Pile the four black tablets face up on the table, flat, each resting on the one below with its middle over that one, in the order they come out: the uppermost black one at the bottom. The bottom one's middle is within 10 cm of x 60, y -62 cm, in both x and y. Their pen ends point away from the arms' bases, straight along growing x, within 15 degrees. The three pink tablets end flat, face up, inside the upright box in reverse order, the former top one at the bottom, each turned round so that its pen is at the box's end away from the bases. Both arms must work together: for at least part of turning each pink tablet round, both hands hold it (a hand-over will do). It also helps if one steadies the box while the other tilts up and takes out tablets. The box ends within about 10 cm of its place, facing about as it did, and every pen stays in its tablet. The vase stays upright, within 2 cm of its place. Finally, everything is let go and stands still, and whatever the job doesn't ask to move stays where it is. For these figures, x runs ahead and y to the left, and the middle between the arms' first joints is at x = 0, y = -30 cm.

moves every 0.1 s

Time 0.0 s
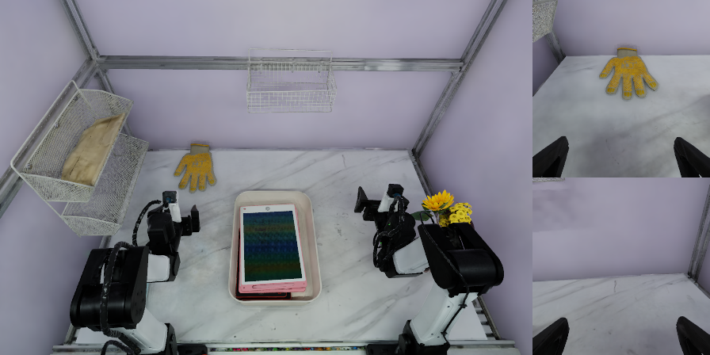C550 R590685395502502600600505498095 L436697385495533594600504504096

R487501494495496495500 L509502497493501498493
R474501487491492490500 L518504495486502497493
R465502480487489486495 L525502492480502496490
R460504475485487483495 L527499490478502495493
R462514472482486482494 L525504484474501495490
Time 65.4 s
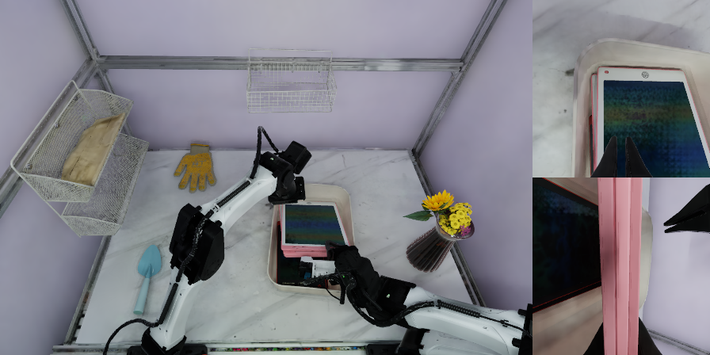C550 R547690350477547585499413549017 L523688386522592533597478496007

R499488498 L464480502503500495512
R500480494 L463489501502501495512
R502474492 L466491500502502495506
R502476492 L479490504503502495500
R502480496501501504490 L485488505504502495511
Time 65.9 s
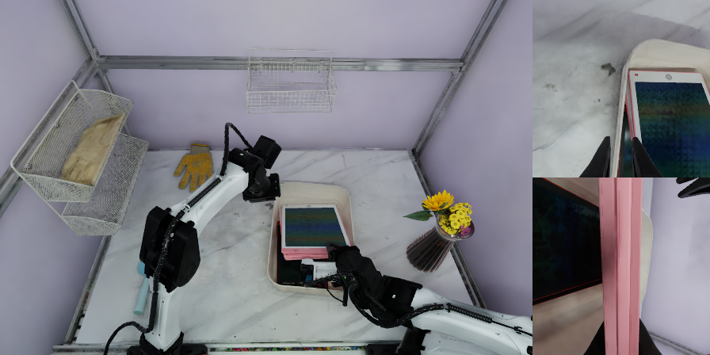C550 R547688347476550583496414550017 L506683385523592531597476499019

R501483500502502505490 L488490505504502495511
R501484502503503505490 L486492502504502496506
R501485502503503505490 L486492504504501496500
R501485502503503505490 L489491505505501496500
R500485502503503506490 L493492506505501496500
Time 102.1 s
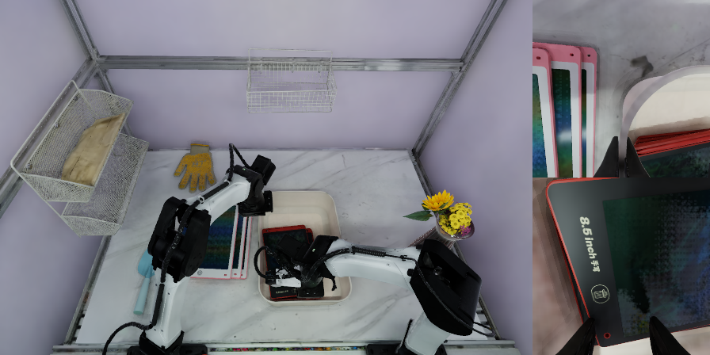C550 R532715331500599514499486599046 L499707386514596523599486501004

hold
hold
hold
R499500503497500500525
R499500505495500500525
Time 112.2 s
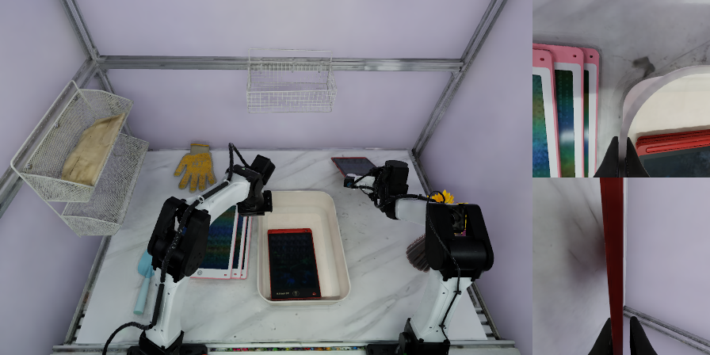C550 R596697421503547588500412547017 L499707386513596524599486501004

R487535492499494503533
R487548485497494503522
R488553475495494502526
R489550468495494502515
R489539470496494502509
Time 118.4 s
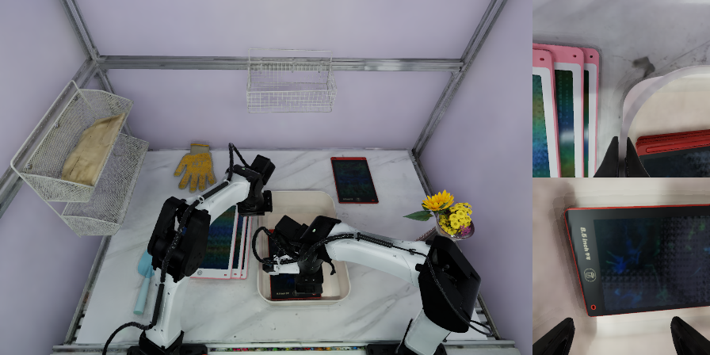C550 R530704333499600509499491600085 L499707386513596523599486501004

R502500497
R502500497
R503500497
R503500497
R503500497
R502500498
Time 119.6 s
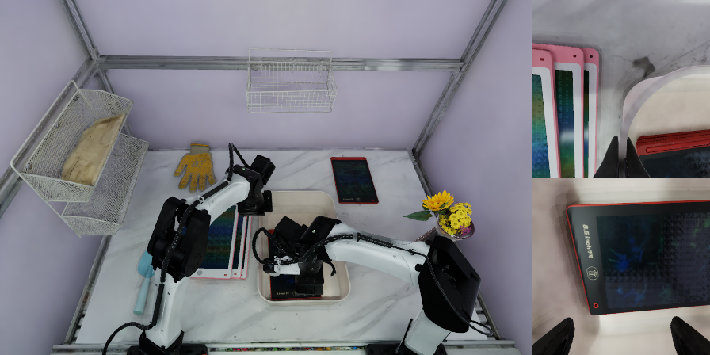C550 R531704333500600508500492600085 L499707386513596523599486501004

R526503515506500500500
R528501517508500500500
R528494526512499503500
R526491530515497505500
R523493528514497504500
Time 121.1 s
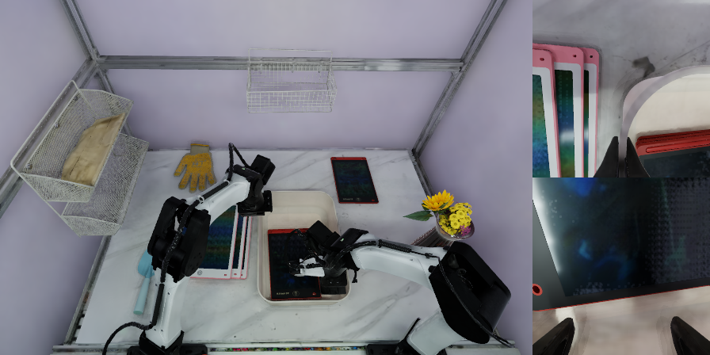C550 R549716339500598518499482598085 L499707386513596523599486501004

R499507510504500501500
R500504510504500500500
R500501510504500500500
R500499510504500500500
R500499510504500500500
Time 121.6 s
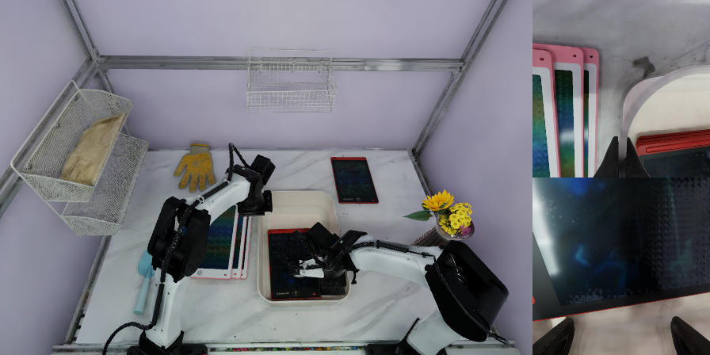C550 R548718339500598518499482598085 L499707386513596523599486501004

R500499509504500500500
R500499509504500500500
R500499508503500500500
R501499506
R500500503
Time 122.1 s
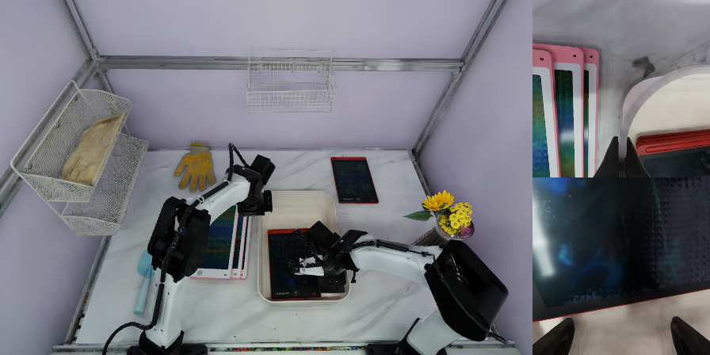C550 R549718341500598521499479598085 L499707386513596523599486501004

hold
hold
hold
hold
R492499501
R484499502
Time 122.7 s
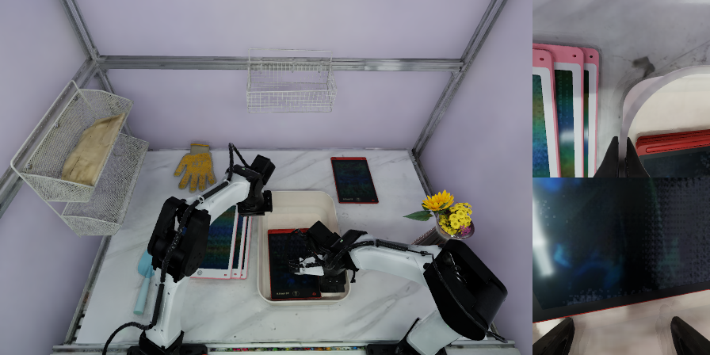C550 R548718342501598521499479598085 L499707386513596523599486501004

R477498511
R473498517
R475498519
R476498519
R480498514501502503500
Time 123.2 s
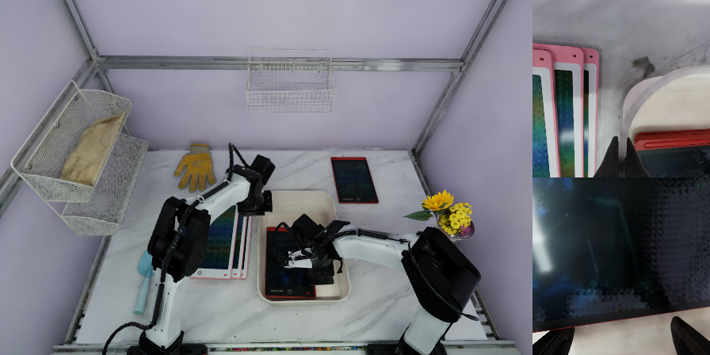C550 R542718347504598520497480598085 L499707386513596523599486501004

R484498509501501504500
R496494502502501504500
R506489497502501504500
R502477492500501504500
R495464487498501504500
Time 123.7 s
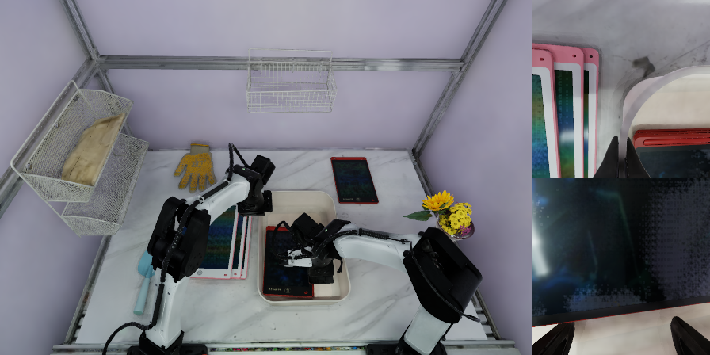C550 R542716347503598521498479598085 L499707386513596523599486501004

R483469478494501503507
R476479470490501503507
R478491464488501502500
R485501466488502501500
R489507473489503500500
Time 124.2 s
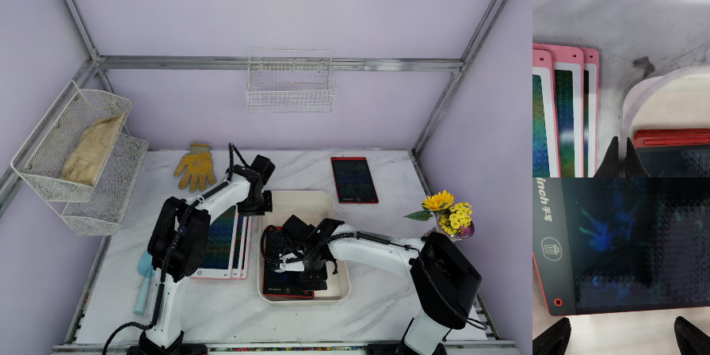C550 R535711340500599515496485599091 L499707386513596523599486501004

R490508478490503500500
R490506482492503500500
R490502486494503501500
R492502490496503501500
R495503492496502501500
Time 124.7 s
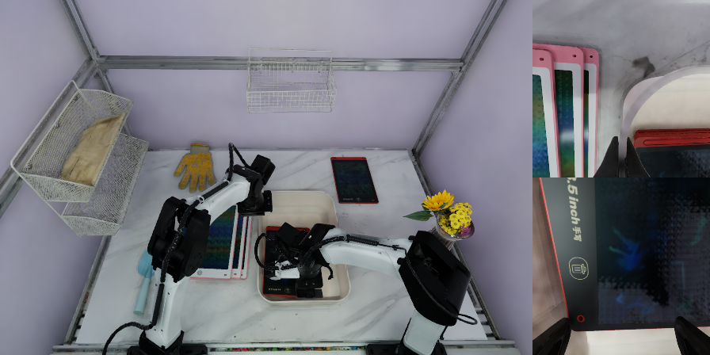C550 R532714335502600508498492600091 L499707386513596523599486501004

R496505494497502501500
R496507495497501502500
R496507496498501502500
R497506495
R498505495
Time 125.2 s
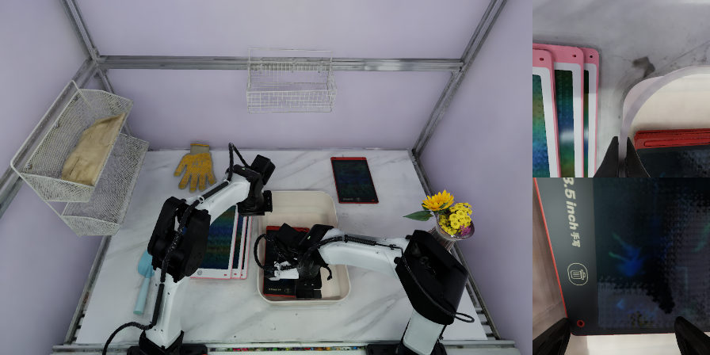C550 R532716334501600507498493600091 L499707386513596523599486501004

R498505495
R498505495
R498505495
R498505495
R498505495
R499505495
R499504495
R499504495
R499504495
R499504495
R499504495
R499500495
R499496494497501501500
R500497494497501500500
R500498493497501500500
R501500494
R501502495
R502503496
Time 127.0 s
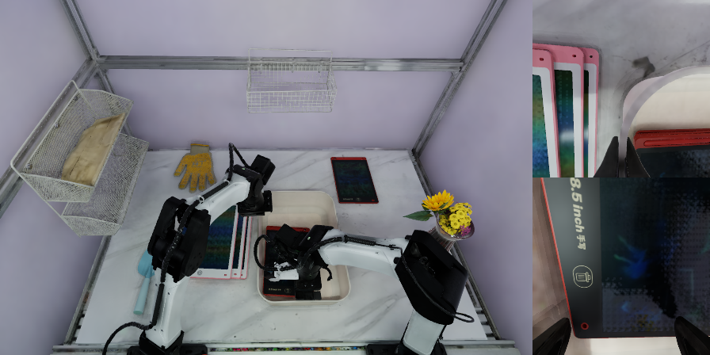C550 R531716334501600506499494600091 L499707386513596523599486501004

R501503497
R500501498
R500500498
R500499498
R500499498
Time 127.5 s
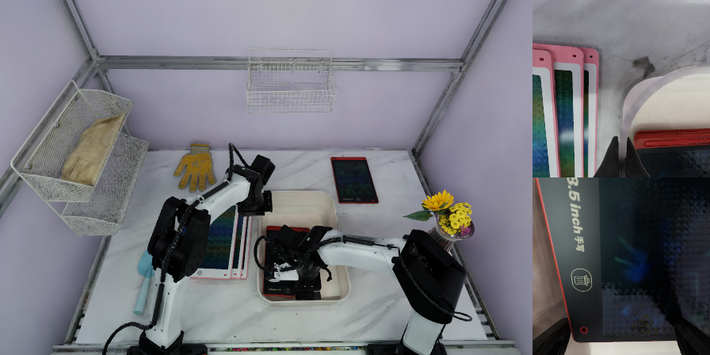C550 R531717333501600505499495600091 L499707386513596523599486501004

R501499497
R501499497
R501499497
R501499497
R501499498
R501499498
R501499498
R501499498
R501499498
R501497504503500500500
R500495511507500500500
R500494517511500500500
R500492524515500500500
R499490529518500501500
R498488534521500502500
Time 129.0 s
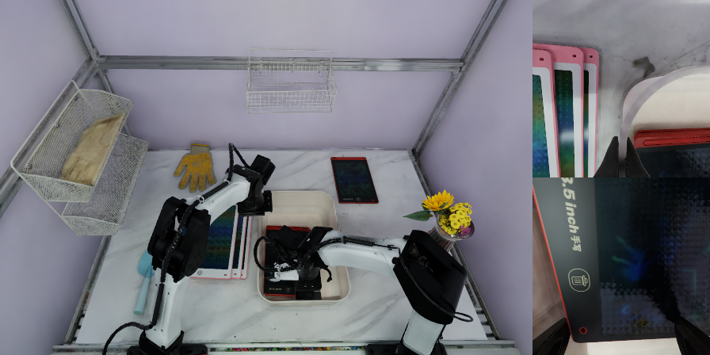C550 R532717335502600509499491600091 L499707386513596523599486501004

R497487539524500502500
R496486542526500502500
R495487546523500502500
R495489549519500502500
R494492550516500502500
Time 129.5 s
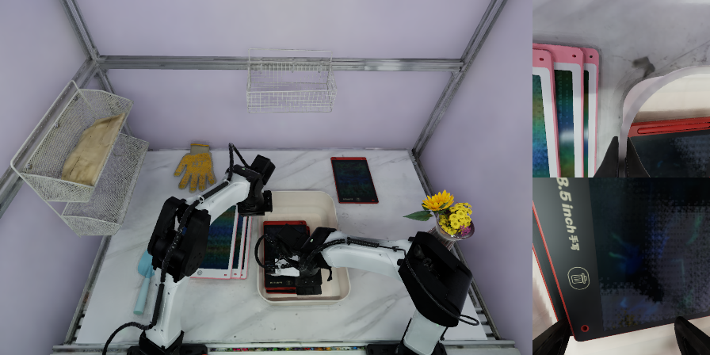C550 R532716341502598521497479598091 L499707386513596523599486501004

R495495553513501502500
R494497546512501502500
R495497537511500501500
R496495535514500501500
R496494540517500501500
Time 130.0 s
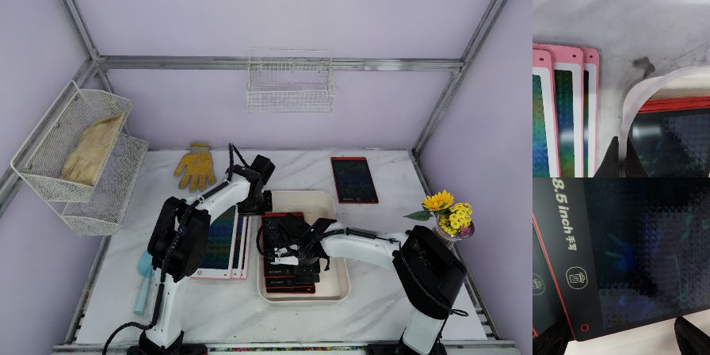C550 R532715349500597525498475597091 L499707386513596523599486501004

R496492543519501501500
R497491542520502501500
R498477536525502500500
R497461536532502501500
R498446538539502501500
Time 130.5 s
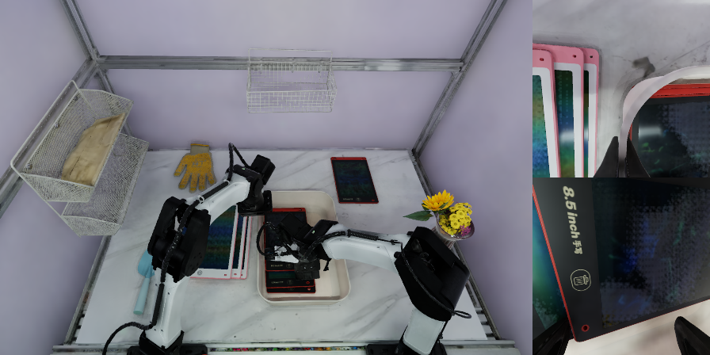C550 R533713353502593537495463593092 L499707386513596523599486501004

R496433539543503504500
R491425536544503506500
R489423534545503508500
R490436534538504509489
R492441531538505510489
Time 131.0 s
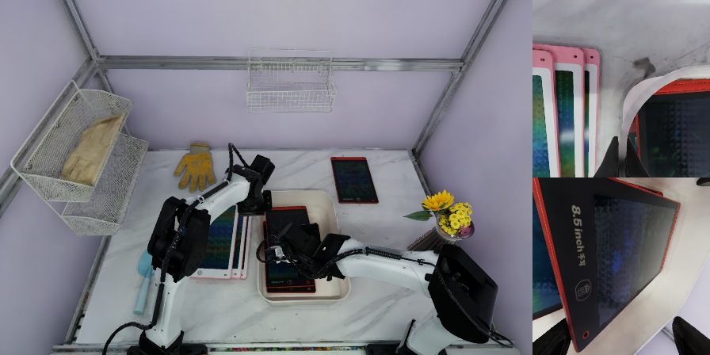C550 R532700355501578562489438578088 L499707386513596524599486501004

R495446524538506509493
R497463517535506507477
R497476513531505507477
R497482514525506508466
R497481515521506508477
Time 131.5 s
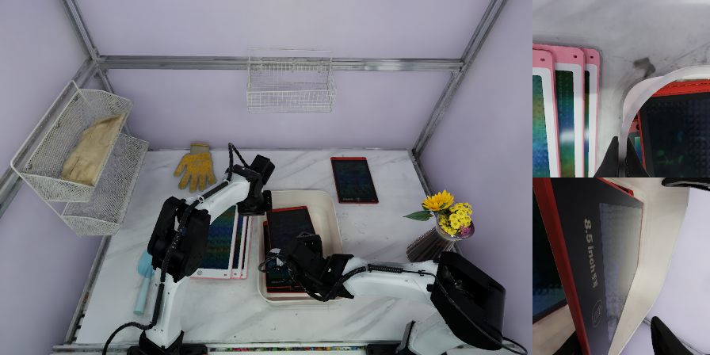C550 R532698356499559581490419558043 L499707386513596524599486501004

R495478514517506509466
R496480512513505508477
R498484509510505506473
R499487508509505505485
R500488507508504504495
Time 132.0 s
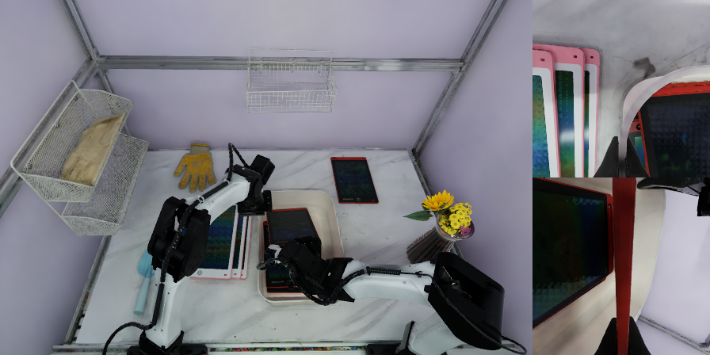C550 R531696358498552586496415552005 L499707386513596524599486501004

R501494505505503502500
R508484502505503502500
R516474499505503502500
R516474499505503502496
R512476501506503503496
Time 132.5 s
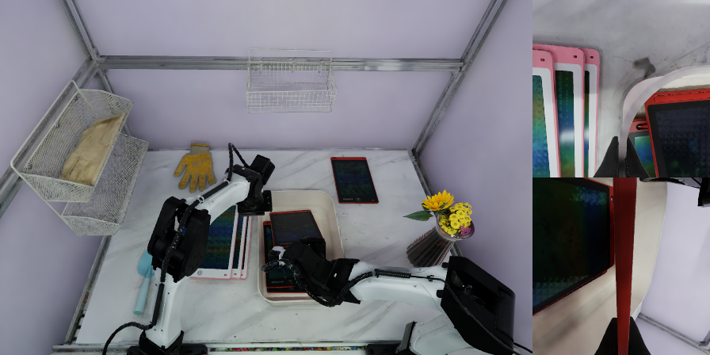C550 R534694356499553585494415553005 L499707386513596524599486501004

R505480505507503504496
R503482507507503504496
R502480508507503505496
R501479508507504505496
R500480507507503505496
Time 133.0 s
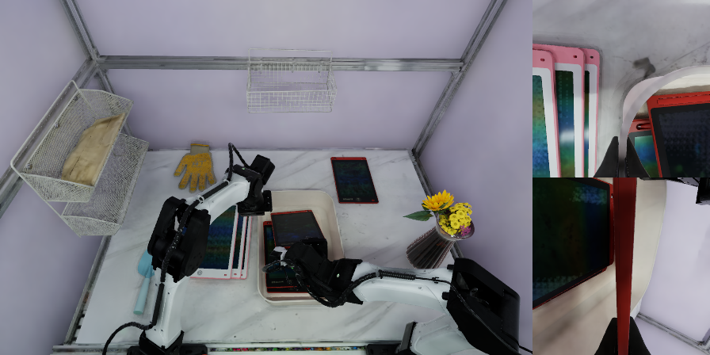C550 R535693356499553585493415553005 L499707386513596524599486501004

R500483507507503505496
R500487506506503504496
R500491505504503503496
R501496503
R501499502
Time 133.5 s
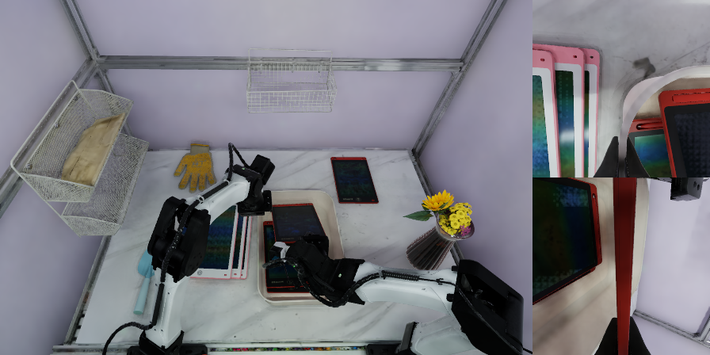C550 R535689357499548588497412548005 L499707386513596524599486501004

hold
hold
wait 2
R500482497
R501462495
R508448496
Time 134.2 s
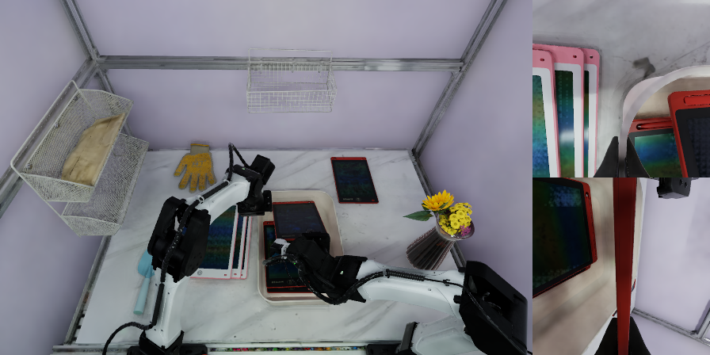C550 R535683357499547588499412547005 L499707386513596524599486501004

R517443497
R531466501497500497496
R541491507495500494496
R544507511493498492496
R527514504493496493496
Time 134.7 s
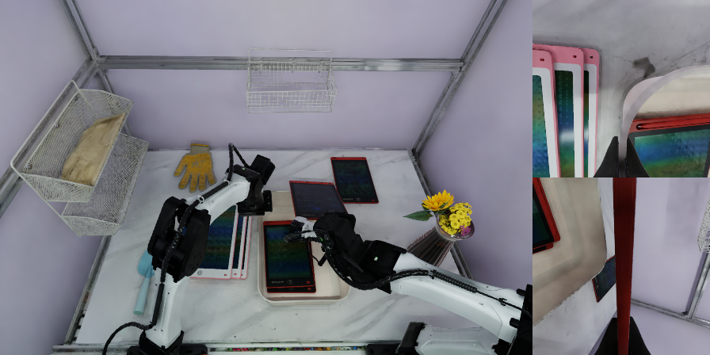C550 R547668361503545589506411544005 L499707386513596524599486501004

R516516510493493494496
R511517518494492496496
R515519528495493497496
R515519534496494498496
R506519536497492499496
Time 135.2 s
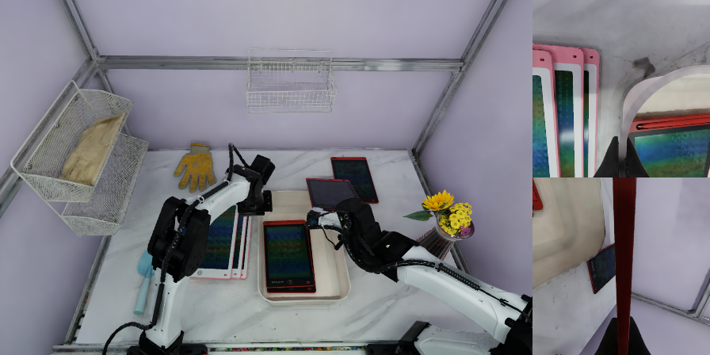C550 R561672371508549587503413549005 L499707386513596524599486501004

R503520538497491500496
R496515526498490501496
R497512526499490501496
R500510529500490502496
R505514536499491502496
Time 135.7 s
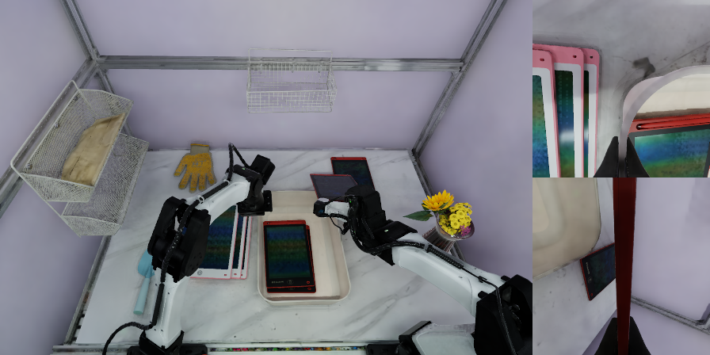C550 R567678383507552585502414552005 L499707386513596524599486501004

R503511528500492501496
R500506528501491502496
R500502532503490503496
R504504539503490503496
R503503531503492502496
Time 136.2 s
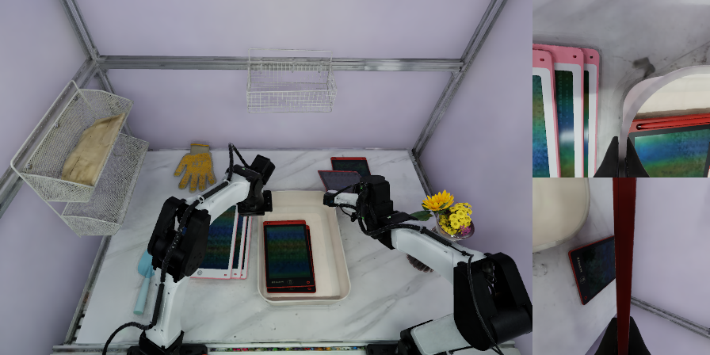C550 R576684393507553584502416553005 L499707386513596524599486501004

R501504530503491502496
R501504533504490503496
R505507540504490503496
R503505531504491502496
R503505529504491502496
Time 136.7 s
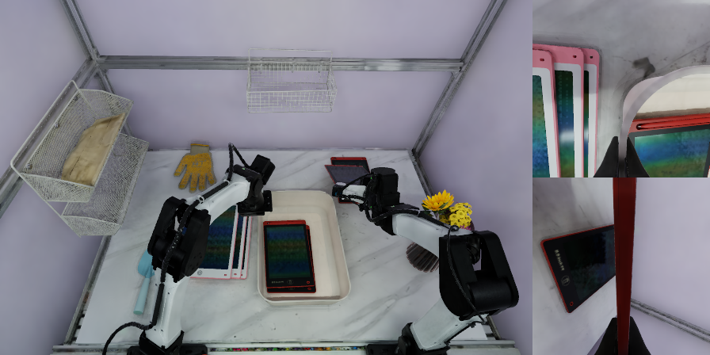C550 R584689404506553585502415553005 L499707386513596524599486501004

R503504531504490503496
R507507538505489503496
R505506529504491502496
R505511526504490502496
R504514526504489502496
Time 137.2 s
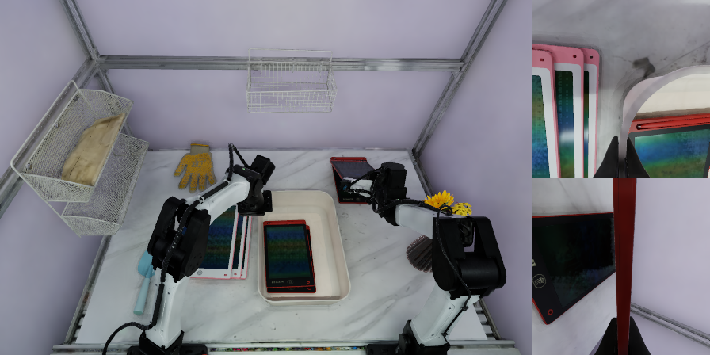C550 R591692412504552586502414552005 L499707386513596524599486501004

R501513526504489502496
R498516518503491502514
R491516510503491502500
R486518504502492502519
R487524499500492501509
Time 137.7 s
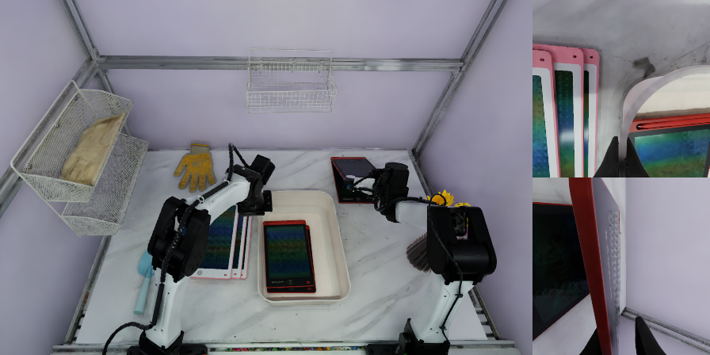C550 R594696419501548588502412548021 L499707386513596524599486501004

R487535491498493501526
R488545486497493501522
R488546477497493501524
R488539471497493501514
R488528473498493501508
